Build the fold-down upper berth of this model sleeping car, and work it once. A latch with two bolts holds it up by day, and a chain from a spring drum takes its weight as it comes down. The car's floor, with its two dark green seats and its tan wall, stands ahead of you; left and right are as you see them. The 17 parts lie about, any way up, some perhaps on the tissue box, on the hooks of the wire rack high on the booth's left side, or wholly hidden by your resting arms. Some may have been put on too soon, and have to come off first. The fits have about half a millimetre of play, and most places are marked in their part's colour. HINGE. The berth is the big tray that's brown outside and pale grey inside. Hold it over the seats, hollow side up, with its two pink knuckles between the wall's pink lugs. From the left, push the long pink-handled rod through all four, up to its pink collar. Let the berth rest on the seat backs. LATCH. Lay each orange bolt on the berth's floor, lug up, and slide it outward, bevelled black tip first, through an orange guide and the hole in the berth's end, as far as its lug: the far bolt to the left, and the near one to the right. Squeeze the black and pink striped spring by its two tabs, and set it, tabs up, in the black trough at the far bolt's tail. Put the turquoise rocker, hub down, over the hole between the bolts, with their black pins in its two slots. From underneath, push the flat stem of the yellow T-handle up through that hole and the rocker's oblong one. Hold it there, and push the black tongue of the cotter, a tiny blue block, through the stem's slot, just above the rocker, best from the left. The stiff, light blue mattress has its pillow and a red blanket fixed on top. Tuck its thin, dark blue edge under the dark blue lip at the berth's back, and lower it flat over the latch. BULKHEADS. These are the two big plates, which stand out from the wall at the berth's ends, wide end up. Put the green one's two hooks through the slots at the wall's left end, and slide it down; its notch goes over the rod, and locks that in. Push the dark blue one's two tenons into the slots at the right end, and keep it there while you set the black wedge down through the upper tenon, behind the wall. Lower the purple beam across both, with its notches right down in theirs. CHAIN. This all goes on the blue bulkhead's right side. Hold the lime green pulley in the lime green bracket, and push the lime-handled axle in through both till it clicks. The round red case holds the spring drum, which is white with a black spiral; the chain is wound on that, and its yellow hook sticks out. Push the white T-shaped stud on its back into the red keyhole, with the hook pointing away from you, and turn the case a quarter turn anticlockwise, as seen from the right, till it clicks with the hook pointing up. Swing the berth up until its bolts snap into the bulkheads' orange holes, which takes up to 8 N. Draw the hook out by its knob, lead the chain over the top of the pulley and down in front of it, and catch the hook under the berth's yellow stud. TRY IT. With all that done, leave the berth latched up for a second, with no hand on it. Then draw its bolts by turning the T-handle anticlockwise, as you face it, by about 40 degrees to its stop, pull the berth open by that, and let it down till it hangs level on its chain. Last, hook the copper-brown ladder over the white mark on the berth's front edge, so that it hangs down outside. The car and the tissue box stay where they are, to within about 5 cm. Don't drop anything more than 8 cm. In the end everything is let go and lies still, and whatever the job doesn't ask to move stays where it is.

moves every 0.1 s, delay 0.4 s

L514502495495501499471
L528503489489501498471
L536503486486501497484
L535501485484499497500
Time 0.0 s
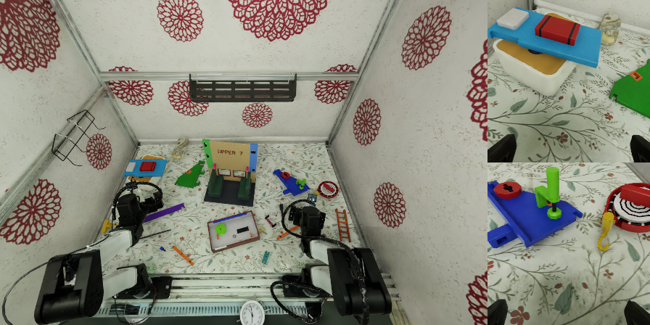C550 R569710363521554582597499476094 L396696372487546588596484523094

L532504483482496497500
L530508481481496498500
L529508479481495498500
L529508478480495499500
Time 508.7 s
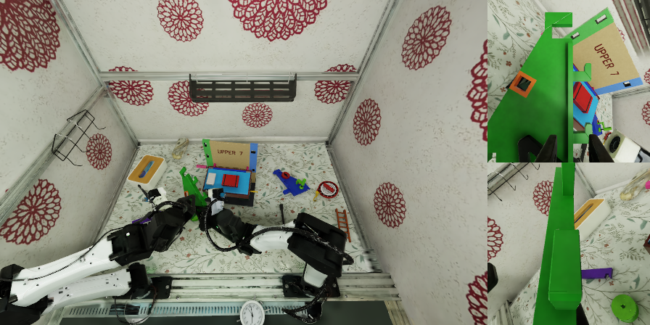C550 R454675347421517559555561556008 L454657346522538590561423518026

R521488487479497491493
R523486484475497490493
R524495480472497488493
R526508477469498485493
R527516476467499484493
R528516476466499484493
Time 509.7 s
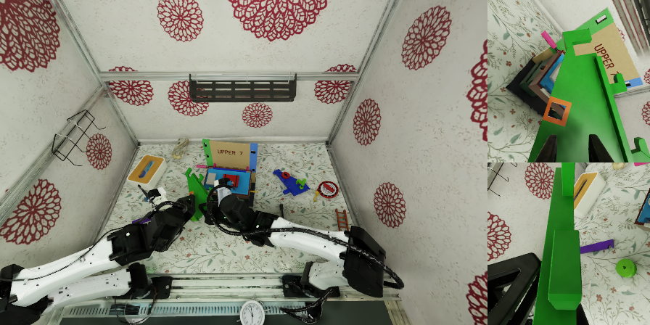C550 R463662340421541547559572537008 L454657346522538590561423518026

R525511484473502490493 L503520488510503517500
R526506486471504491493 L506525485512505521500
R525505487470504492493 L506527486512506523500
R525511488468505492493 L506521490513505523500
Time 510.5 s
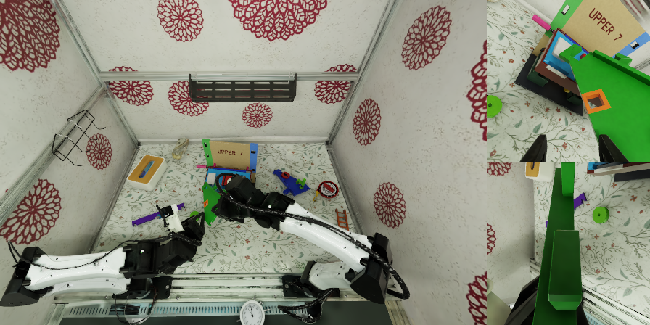C550 R476659335431567526569572499008 L460669335526533591581441498042

R522530509466505494493 L508509496514507524500
R516523501473503495493 L509508497513507524500
R512522493480501494492 L508507497513508524500
R512526486484501492493 L508506498513508524500
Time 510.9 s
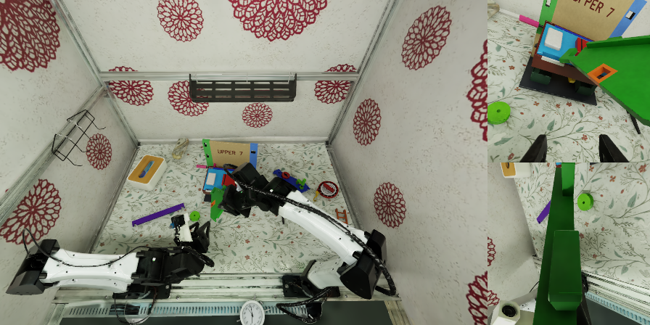C550 R481660339434574513570567476008 L464676331527530592591463485042

R512527486485501491493 L509505498513508524500
R512527486485501491493 L510503500513508525500
R512527486485501491493 L510501501513509524500
R512527486485501491493 L510498504513509524500
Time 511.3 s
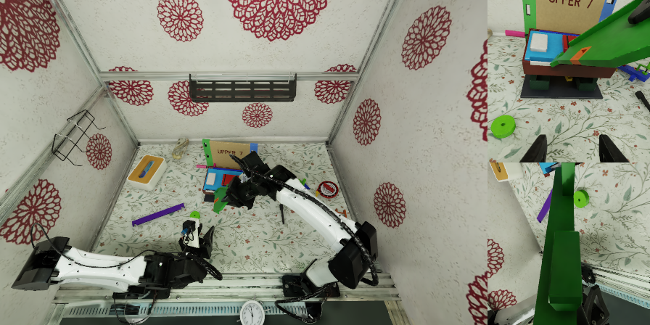C550 R482660344431573505567566465008 L468678330530525592595486473042

R511526486486501491493 L510497505513510525500
R511526486487501490493 L512494507512510525500
R511526486487501490493 L511493510511510523500
R511526486487501490493 L509496509509508519500
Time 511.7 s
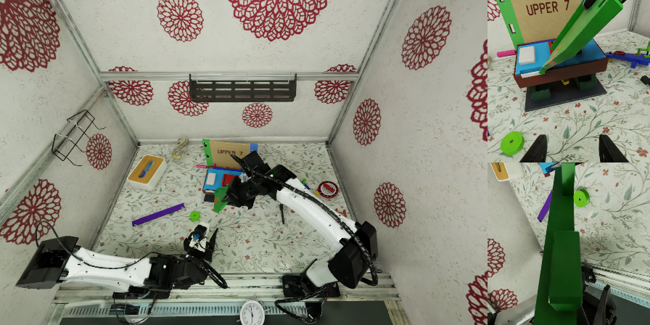C550 R483659344431572504566566465008 L471679329533521592593511464042

R511526486487501490493 L509496507507507515500
R511526486487501490493 L508497506505507512500
R511526486487501490493 L507497506504506511500
R511526486487501490493 L507495507504505509500
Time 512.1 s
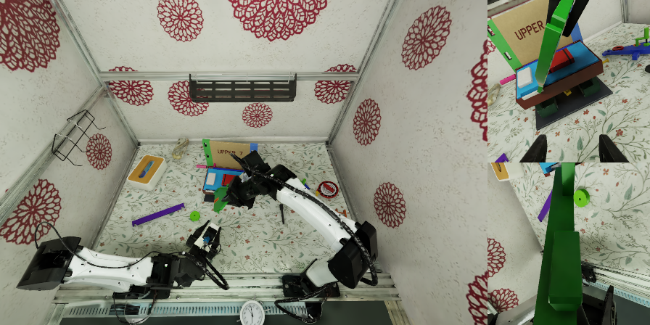C550 R483659344431572504566566465008 L474676331536518592585535460042

R511526486487501490493 L508493506504505508500
R511526486487501490493 L508491507503505506500
R511526486487501490493 L508492505502504503500
R511526486487501490493 L507493503501503501500
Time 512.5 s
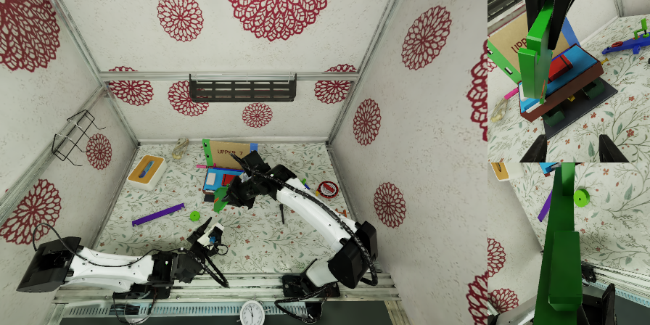C550 R483659344431572504566566465008 L475675333538518591577548458042

R511526486487501490493 L506494502
R511526486487501490493 L505494502
R511526486487501490493 L504495502
R511526486487501490493 L504495502
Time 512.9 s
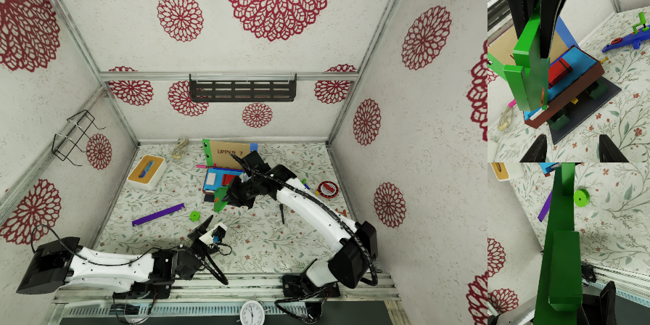C550 R483659344431572504566566465008 L476675334539518590572555458042

R511526486487501490493 L503496502
R511526486487501490493 L503496501
R511526486487501490493 L502498500
R511526486487501490493
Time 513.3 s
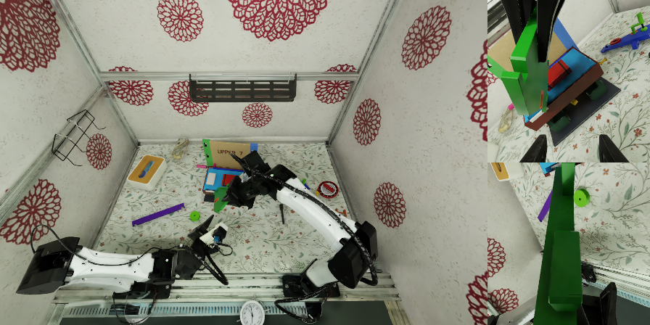C550 R483659344431572504566566465008 L476674334540518590571556457042

R511526486487501490493
R511526486487501490493
R511526486487501490493
R507517491491500494493
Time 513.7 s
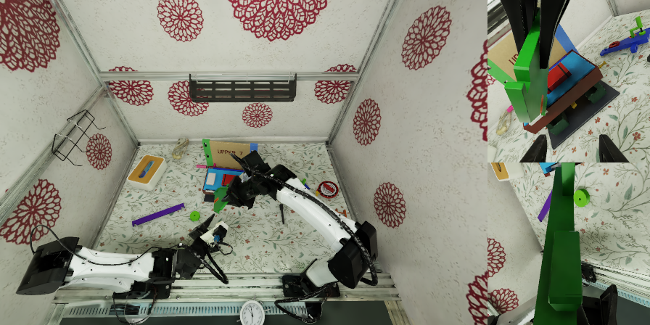C550 R483659344431572504566566465008 L477673335541518590571555457042

R503508496496500497493
R502499497498500498493
R501491498499500499493
R501482496
R502475495
R502477494
R502484494
R502493494
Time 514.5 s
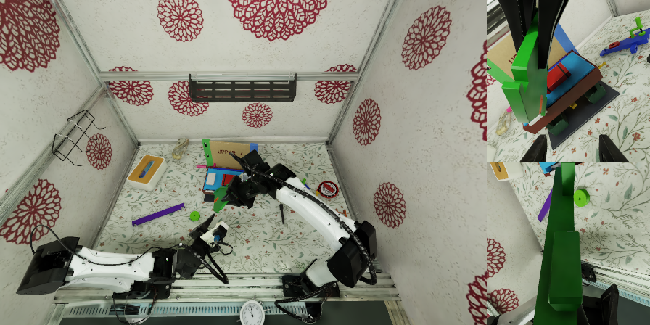C550 R482659345431572503567565464008 L477673335541518590571555457042

R502495495
R501494496
R501494498
R501494499
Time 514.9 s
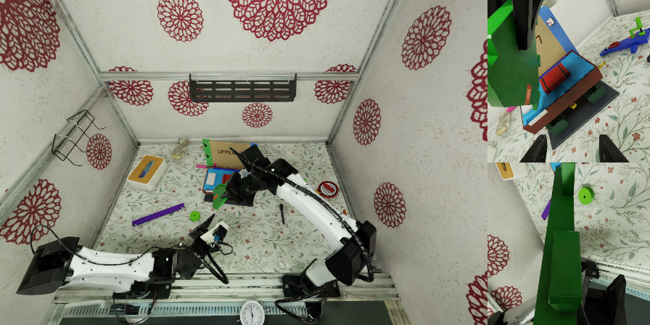C550 R482654344431572504567565464008 L477673335541518590571555457042

R500496499
R500497500
R500497500
R500497499
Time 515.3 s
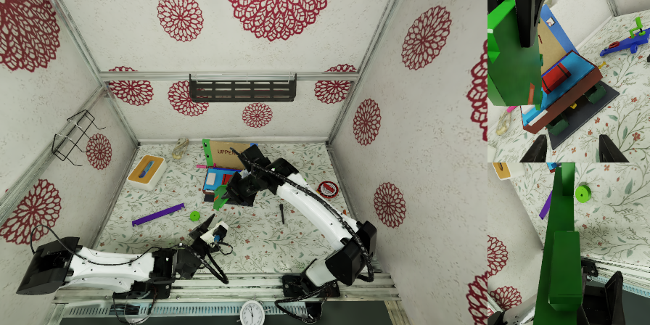C550 R483654344432573503567564463008 L477673335541518590571555457042

R500497499
R500498499
hold
hold
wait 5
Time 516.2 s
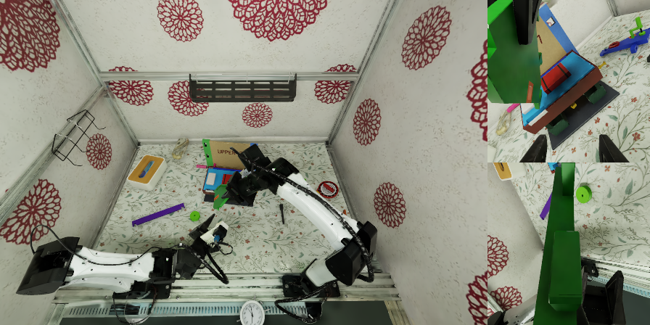C550 R483653344432573503567564463008 L477673335541518590571555457042

hold
hold
hold
hold
hold
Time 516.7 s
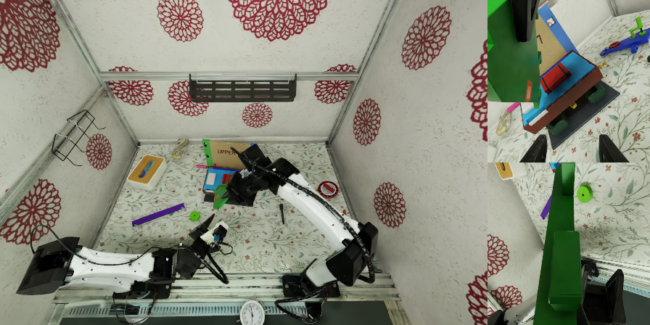C550 R483653344431573504567565463008 L477673335541518590572555457042

hold
hold
hold
hold
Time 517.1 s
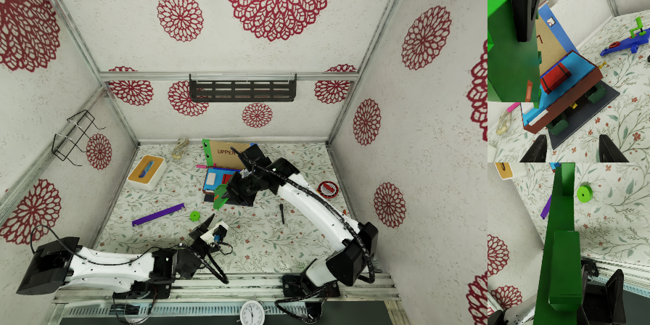C550 R483653344431573504567565463008 L477673335541518590572555457042

hold
hold
hold
hold
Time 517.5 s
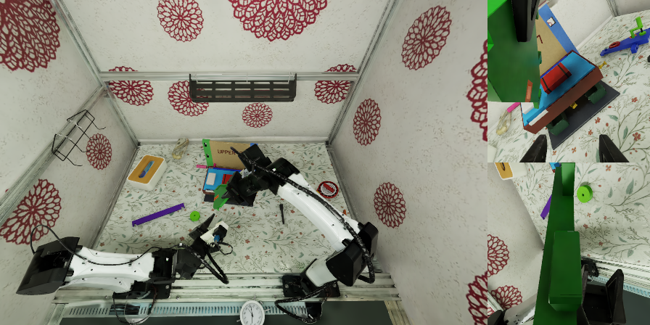C550 R483653344431573504567565463008 L477673335541518590572555457042

hold
hold
hold
hold
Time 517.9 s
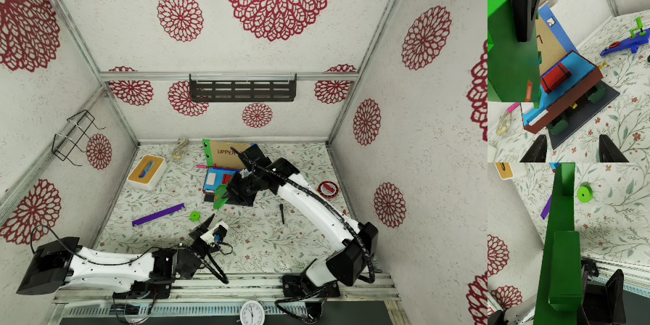C550 R483653344431573504567565463008 L477673335541518590572555457042

hold
hold
hold
hold
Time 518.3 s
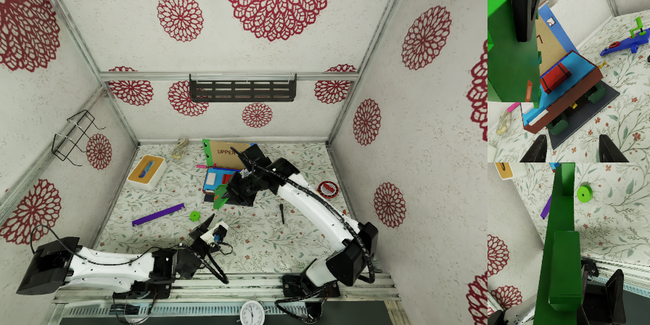C550 R483653344431573504567565463008 L477673335541518590572555457042

L496490501503501502500
L492480501506501503500
L490471504508501504500
L489468507508500505500
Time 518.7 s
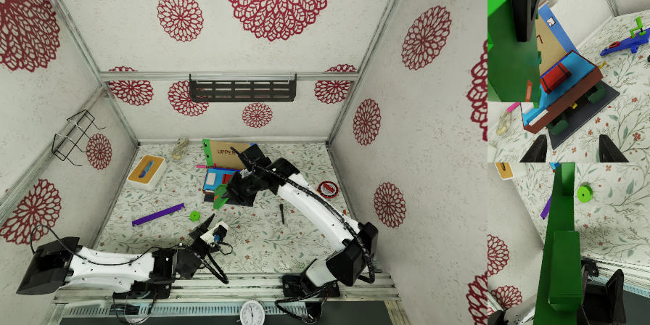C550 R483653344431573504567565463008 L477673335541518590572555457042

L491472511508500506500
L494475512508501507500
L498486508505502506500
L502491503503503503500
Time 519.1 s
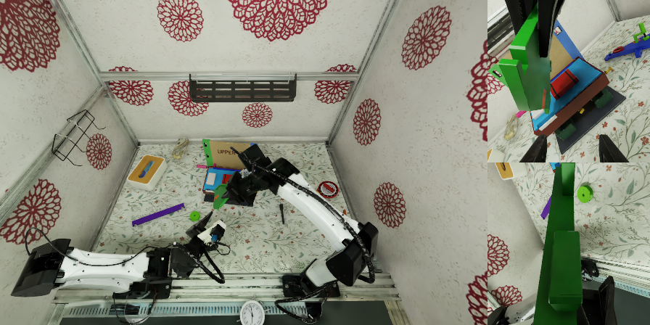C550 R483653344431573504567565464008 L475667335541513590571558459042

L504494500501503501500
L503495500
L502496500
L502497500
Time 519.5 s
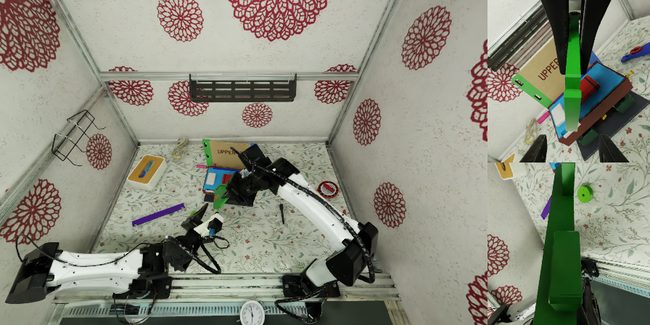C550 R483653344431573504567565464008 L472661339538510592568565465042

L501498500
L501498500
hold
hold
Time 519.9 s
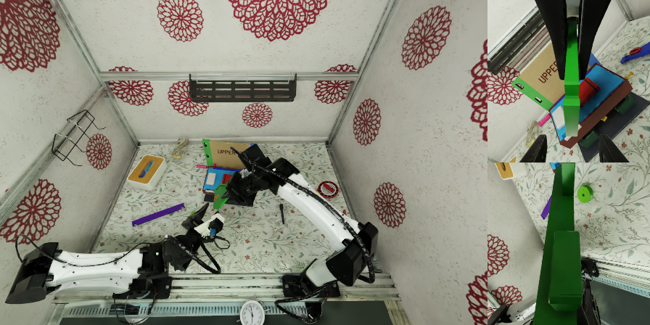C550 R483653344431573504567565464008 L473660339539509592566566465042

hold
hold
L503500507501501500500
L506500514
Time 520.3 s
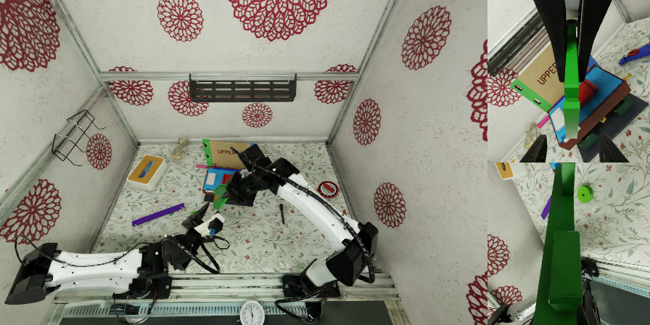C550 R483653344431573504567565464008 L473660339540509591566566464042

L507500513
L511500511
L511498510501503498500
L510497509501503498500
L509497508501502498500
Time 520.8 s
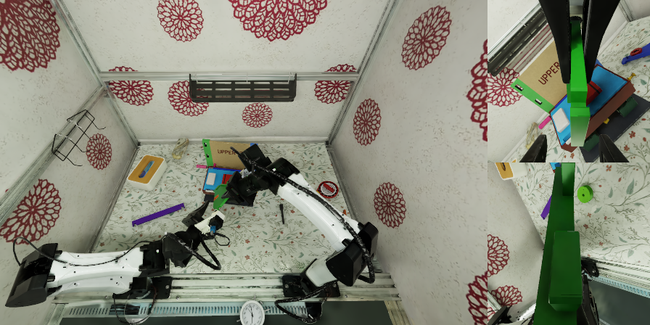C550 R483653344431573504567565464008 L473660342539510592566566465042

L509497506501502498500
L508498507
L507499507
L507499508
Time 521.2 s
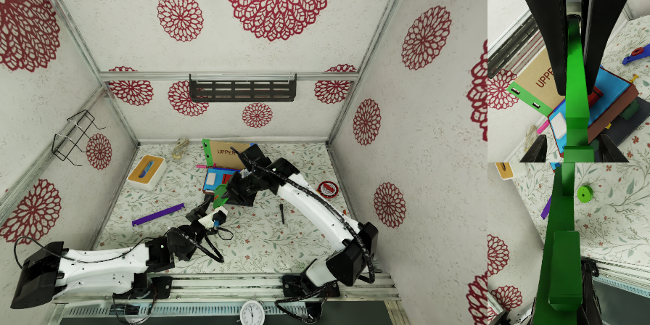C550 R483653344431573504567565464008 L475661345540510591565567464042

L507499507
L505499505
L504499502
L503499500
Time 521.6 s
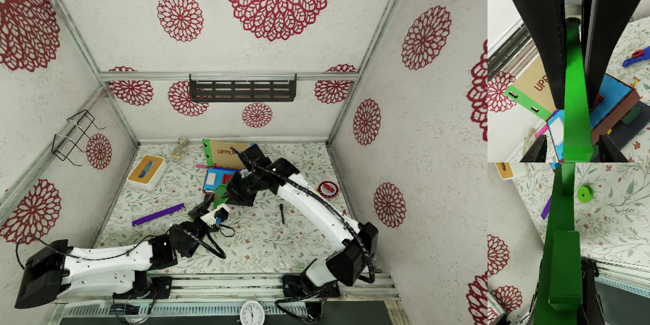C550 R483653344431573504567565464008 L477661348541510591565567464042

L503499500
L503500500
L502500500
hold
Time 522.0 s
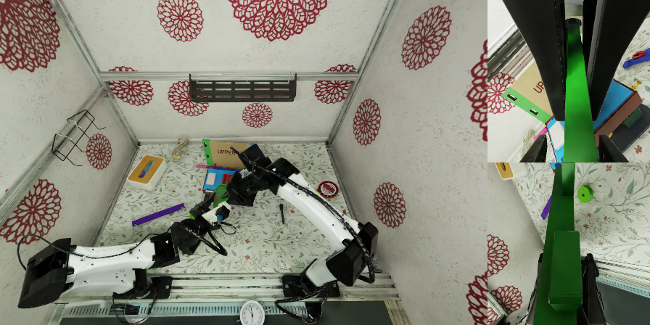C550 R483653344431573504567565464008 L478660349541510591565566464042

hold
hold
hold
hold
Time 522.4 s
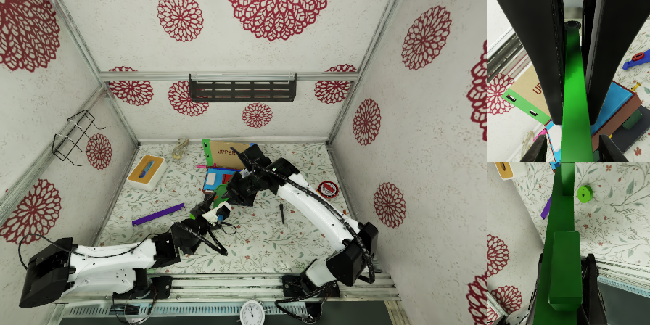C550 R483653344431573504567565463008 L478660349541509591566566464042

L500501500500500500460
L500501500500500500460
L500501500500500500481
L500501500500500500493
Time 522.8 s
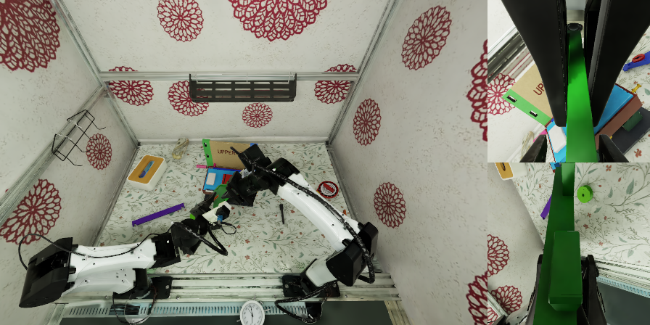C550 R483653344431573504567565463008 L478660349541508591566566464042

L500501500500500500493
L500501500500500500493
hold
hold
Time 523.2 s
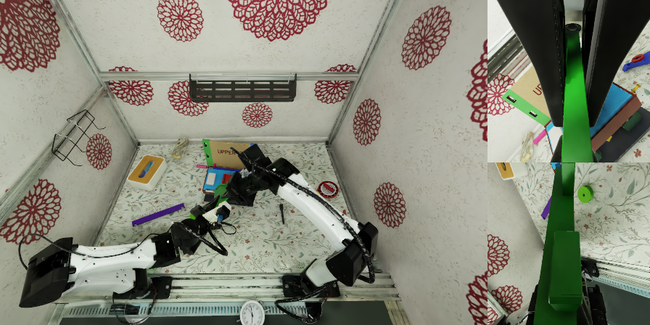C550 R483653344431572504567565464008 L478660349542508591566566464008

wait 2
R501501500500500500521
R501500500500500500521
R501501500500500500516
hold
L499498499
L499498499
R509492499
R516484498 L499498499
